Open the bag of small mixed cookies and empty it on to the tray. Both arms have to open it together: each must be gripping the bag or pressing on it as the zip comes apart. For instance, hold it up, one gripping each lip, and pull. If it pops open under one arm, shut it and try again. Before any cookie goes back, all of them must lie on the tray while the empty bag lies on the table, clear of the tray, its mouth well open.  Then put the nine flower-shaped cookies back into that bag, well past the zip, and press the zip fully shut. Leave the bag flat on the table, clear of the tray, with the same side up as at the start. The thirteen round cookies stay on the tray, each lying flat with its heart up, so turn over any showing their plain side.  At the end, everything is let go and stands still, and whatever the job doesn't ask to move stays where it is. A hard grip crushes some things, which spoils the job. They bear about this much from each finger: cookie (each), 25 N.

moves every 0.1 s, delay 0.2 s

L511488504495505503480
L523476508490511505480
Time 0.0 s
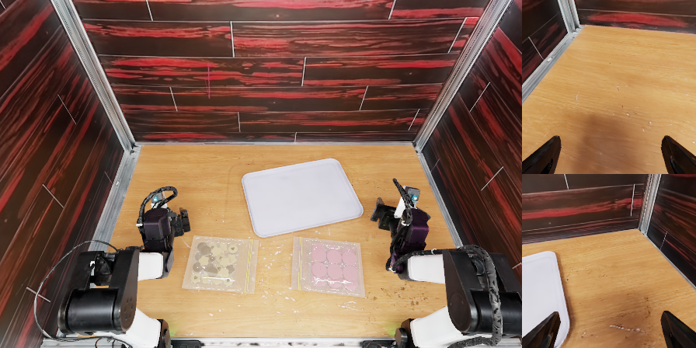C551 R601697381522530593597504476090 L425707379477547585597504524090

L549470512482524511489
L569473512474534517500
L582497496465542522500
L583517479459545526500
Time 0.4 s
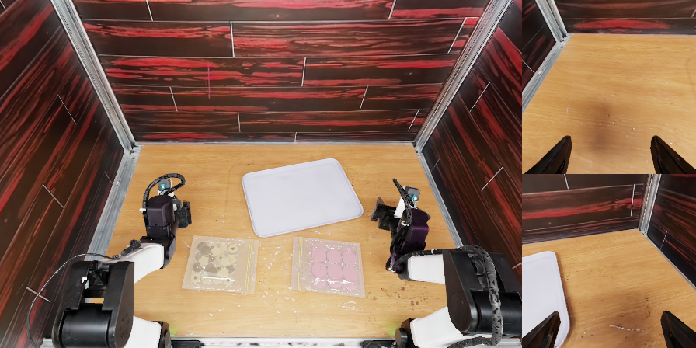C551 R601697381522530593597504476090 L431700383483550585598508515071

L577530460457547528500
L572531449457549529500
L565524438461550529500
L560518431463552528500
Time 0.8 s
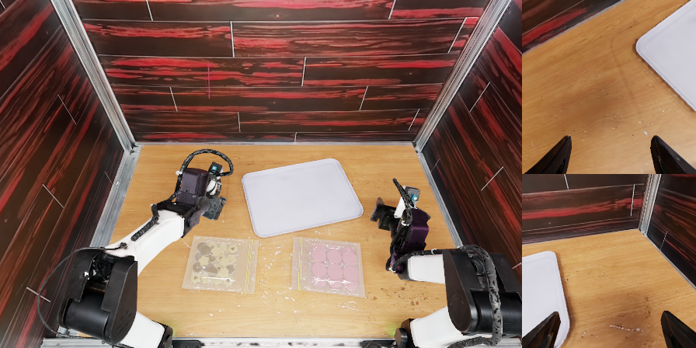C551 R601697381522530593597504476090 L460694385506570572591526467071

L550517421465553527500
L541516416465553527500
L527517416468549525500
L518515419470545523500
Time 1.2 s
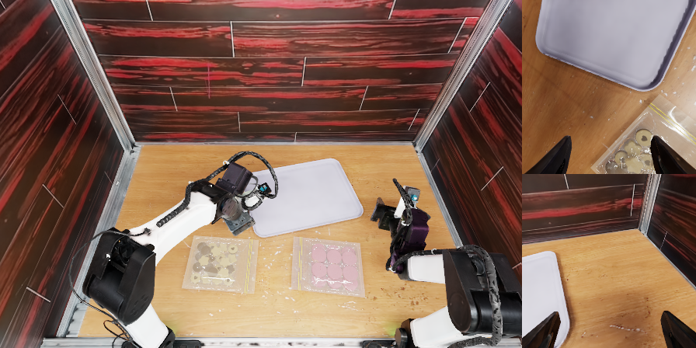C551 R601697381522530593597504476090 L486698367514592536546526415071

L506513435476534518500
L499510451481525514500
L494505470488514509500
L493502482492508506500
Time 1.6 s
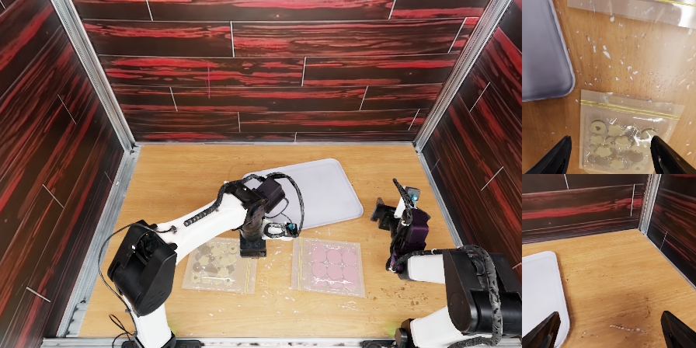C551 R601697381522530593597504476090 L495702346505599509501509400071

L494500489494504503500
L496500490495503503500
L497499491495502502500
L497499492495501502500
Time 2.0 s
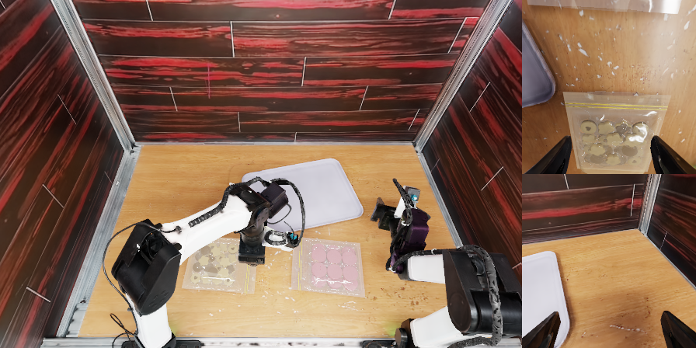C551 R601697381522530593597504476090 L494703343501600504493504400071

L498500493496501502500
L498501495497501502500
L498501496
hold
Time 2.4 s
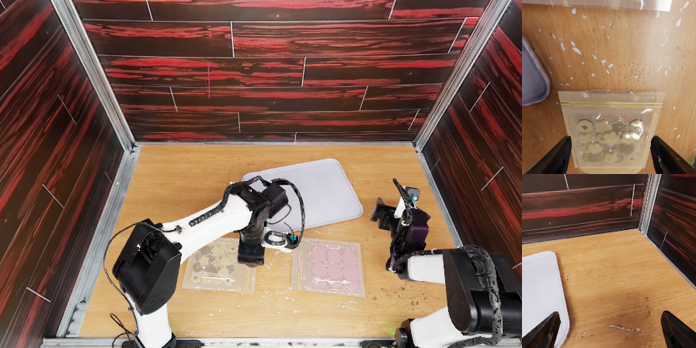C551 R601697381522530593597504476090 L493702342500600501492501400071

hold
hold
hold
L498513503
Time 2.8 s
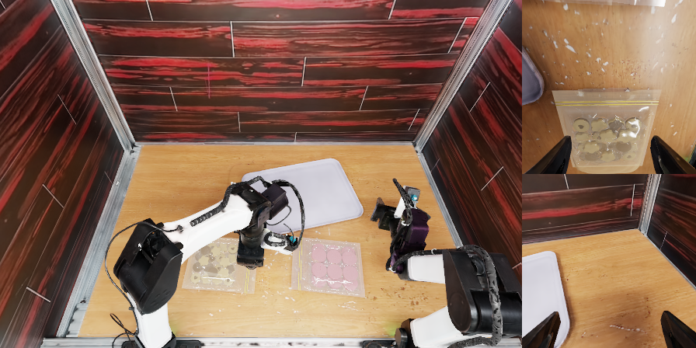C551 R601697381522530593597504476090 L493703340499600499491499400071

L496527505
L494543505
L492554505
L483542509
L474527512503499497500
R483500504498495505460 L473511513504499496500
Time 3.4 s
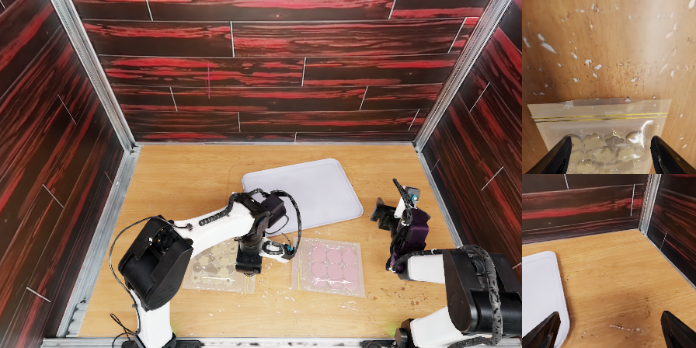C551 R601697381522530593597504476090 L490715339496600496490496401070

R466501508496490510460 L477502510505500496500
R427502511491479521460 L489488506504501497500
R395500512487471530462 L498478503503501498500
R375503499480467537471 L501462502503500499500
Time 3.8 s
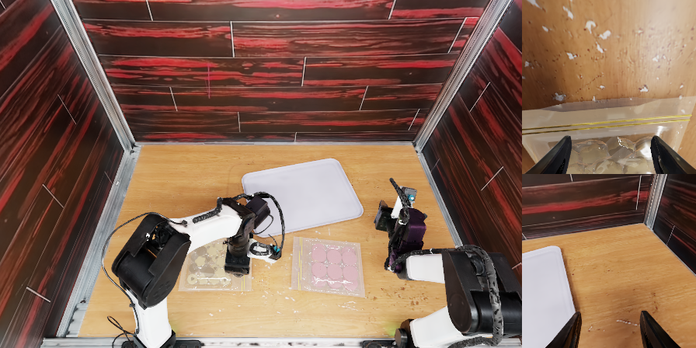C551 R598699381519533592597505478051 L483720341498600496492496400070

R369508484472467539489 L500448502503499499500
R373517462463469537500 L493444503501490495504
R377522447457471534500 L485449501498482493500
R386527429451473528500 L473458501492464486500
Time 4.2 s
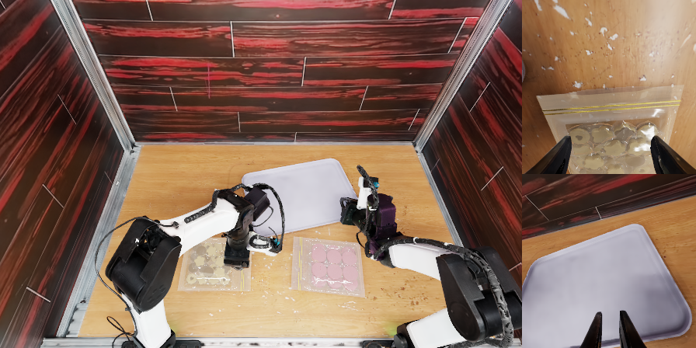C551 R557698384471546584592538511014 L484710344500600500491500400071

R394527417447475524500 L464463506488448479500
R412522414449478518500 L463471508486438473500
R426517415451482513500 L467478509486435469500
R451512433461487508500 L472492506485437466500
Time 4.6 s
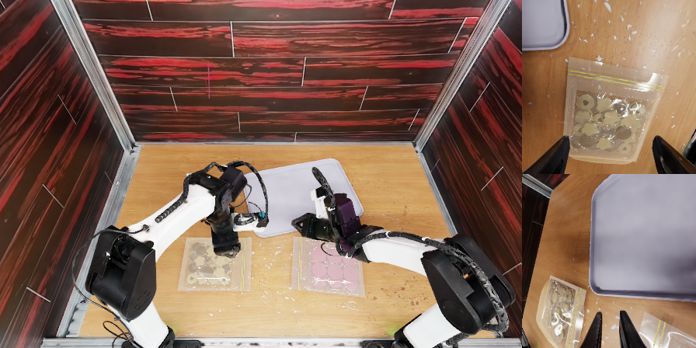C551 R520704364435561545573567514014 L476697348515599497526493404074

R467507450470492504500 L474501508486438464500
R484503472481496502500 L474495512488440463500
R492500486489499501500 L474483516491441462500
R495498493494499501500 L472474517494444460500
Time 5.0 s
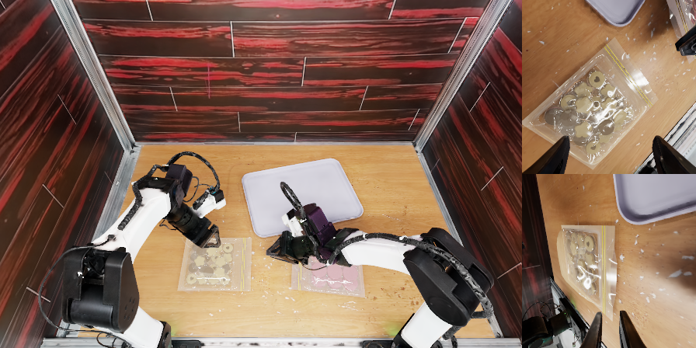C551 R504709345425565512566575498014 L463696349544590501574465443074

R496498495496499501500 L470472514496446459500
R496498496497498501500 L467475508496450457500
R496498497 L465477506497453457500
R496498498 L464478502500458456500
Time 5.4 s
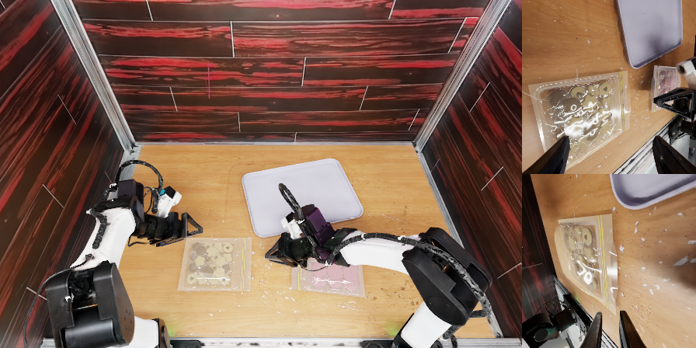C551 R503709343425566508565575493014 L452693353563574524578438491074

R497499498 L463479498502461456500
R498500498 L467481494505467459500
L470483492507472463500
L480485493508481473500
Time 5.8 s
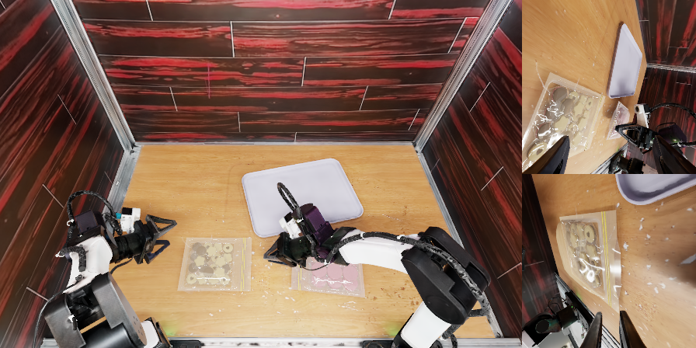C551 R502709342424565506565576493014 L437689352567546558534411530074

L486487495509488481500
L493488498508495489500
L497490499507498494500
L499492500505499498500
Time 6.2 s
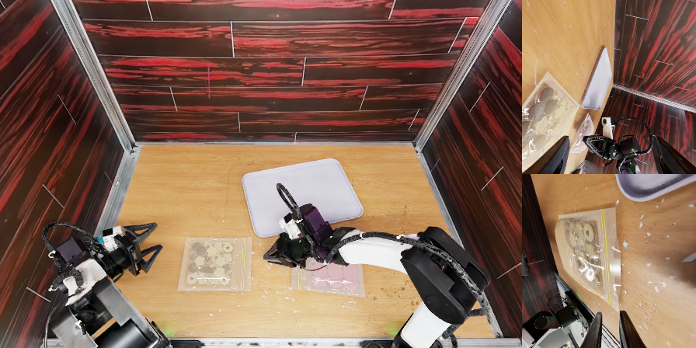C551 R502709342424565505565576493014 L430687350562527574501406533074

L500495499504499499500
L500497499504499499500
L500497498504499500500
L500497499
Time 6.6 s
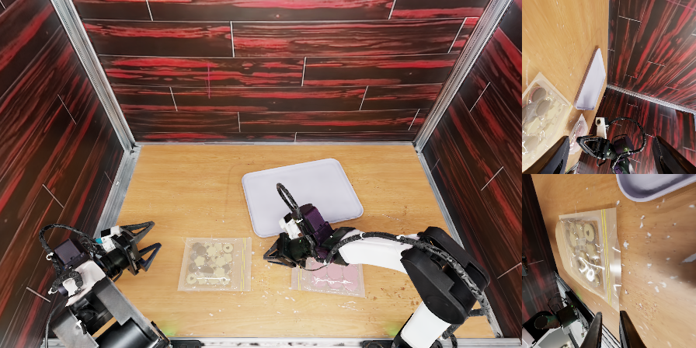C551 R502709342424565505565576493014 L429686350562523575498405531074

L499497500
hold
hold
hold
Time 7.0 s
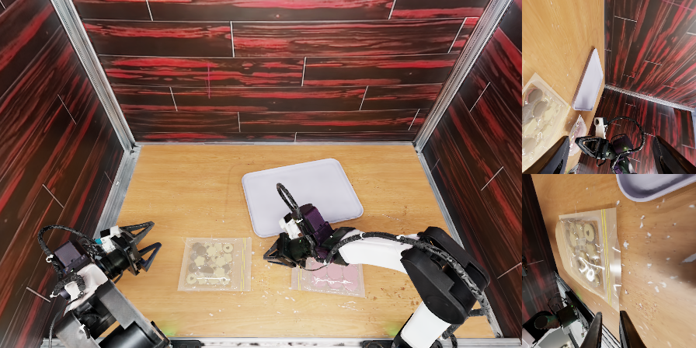C551 R502709342424565505565576493014 L429685350562520576498404528074

hold
R495506503501498500500
R489511506501496500500
R490510505501496500500
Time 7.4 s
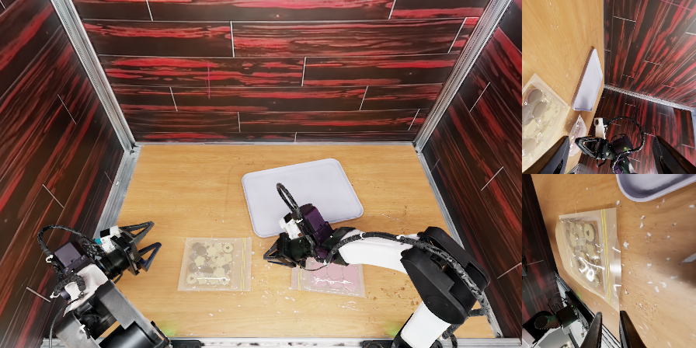C551 R502709342424565505565576493014 L429685350562520576498404527074

R489509504502495501500
R489505504503494502500
R487505505503493503500
R490504503503494502500
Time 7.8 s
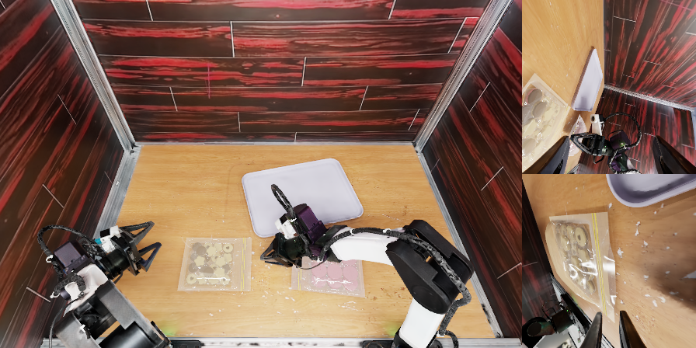C551 R499713344426567503566574492014 L429685350562520576498404527074

R492503500502496502500
R492502499502497502500
R491502499502497502500
R490503500502498502500
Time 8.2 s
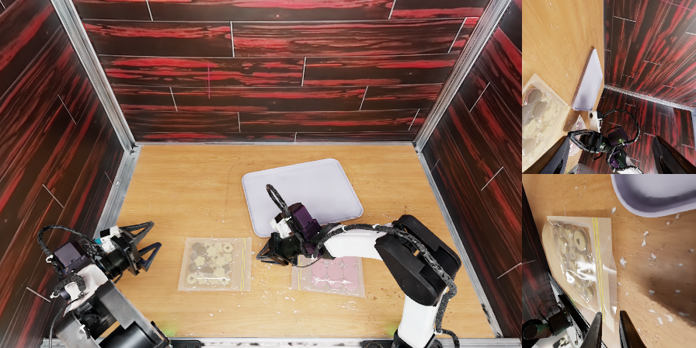C551 R497716345425567501566575495014 L429685350562520576498404527074

R491503501502498502500
R492503501
R494501501
R496499501
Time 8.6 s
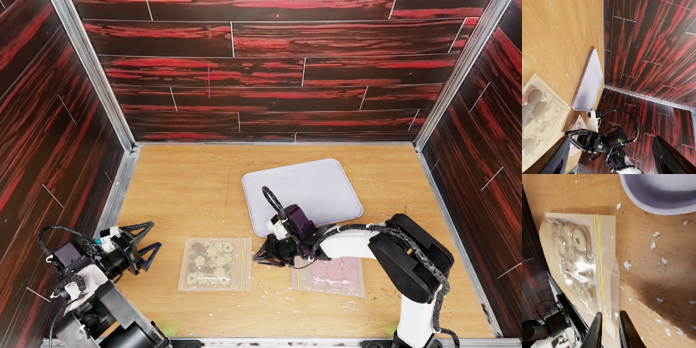C551 R494717344425566500566575497014 L429685350562520576498404527074

R498498501
R498498502
R499499501
hold
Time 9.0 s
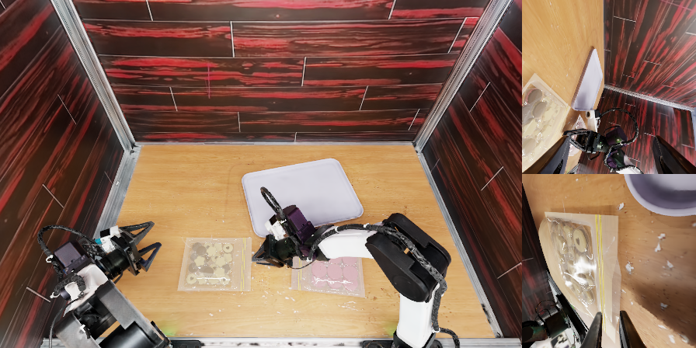C551 R494718344425566499566575497014 L429685350562520576498404527074

hold
hold
hold
hold
